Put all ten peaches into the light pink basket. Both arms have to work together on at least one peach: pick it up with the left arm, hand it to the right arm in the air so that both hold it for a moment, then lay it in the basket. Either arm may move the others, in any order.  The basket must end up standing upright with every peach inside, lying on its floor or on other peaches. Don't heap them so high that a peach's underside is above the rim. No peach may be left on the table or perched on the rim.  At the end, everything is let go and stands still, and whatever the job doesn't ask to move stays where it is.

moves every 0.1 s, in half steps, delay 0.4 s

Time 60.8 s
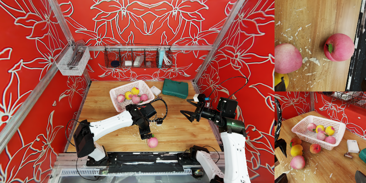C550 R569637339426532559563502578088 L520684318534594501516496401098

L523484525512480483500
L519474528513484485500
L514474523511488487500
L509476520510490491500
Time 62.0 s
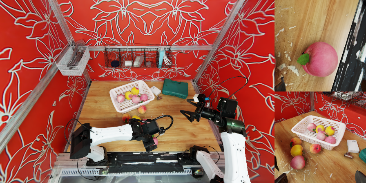C550 R569637339426532559563502578088 L524692309539591510530498405098

L509520502
L515544504
L522570507
L520596505
L520594505
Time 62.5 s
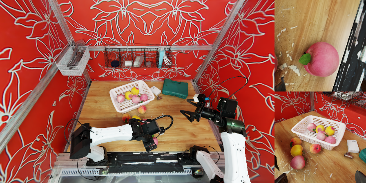C550 R569637339426532559563502578088 L524691310539591511530498405098

L522580505
L522562505
L519556504
L511542502
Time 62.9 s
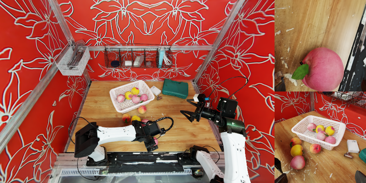C550 R569637339426532559563502578088 L527700310539592511530498405098

L504530499
L499520496
L495520495
L493520496
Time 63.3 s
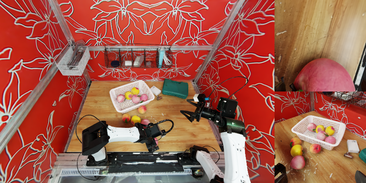C550 R569637339426532559563502578088 L530709312540591511530498405098

L490522494
L490520494
L493514496
L496506499
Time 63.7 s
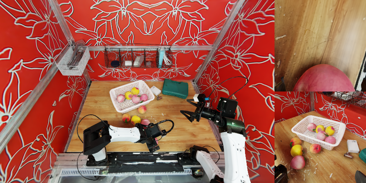C550 R569637339426532559563502578088 L531709312541590512530498405098

hold
hold
hold
L500500498500500500460
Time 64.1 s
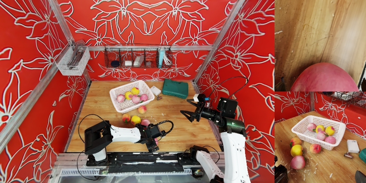C550 R569637339426532559563502578088 L530712312539591511530499405098

L500500498500500500460
L500498498500500500460
L498498500500500500460
L493474498500500500460
L487450497500500500460
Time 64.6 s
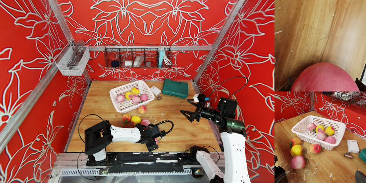C550 R569637339426532559563502578088 L530712312539591511530498405077

L472410503500492500490
L466372512501486496490
L450354549502466493490
L430362583503446495490
